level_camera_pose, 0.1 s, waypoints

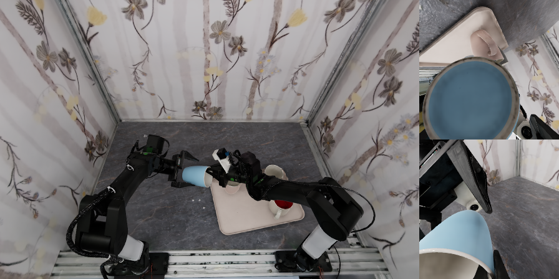R 10 730 439, -91 26 33, 38 19 91, 7. L -49 711 416, 88 46 7, 14 -41 90, 93. Camera 900, 2 77 64, 100 -2 0
R502683360409526533538519591007 L488678354588546507514459590093

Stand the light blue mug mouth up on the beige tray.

R506681360408521534539527588000 L486677355587548510515454588094
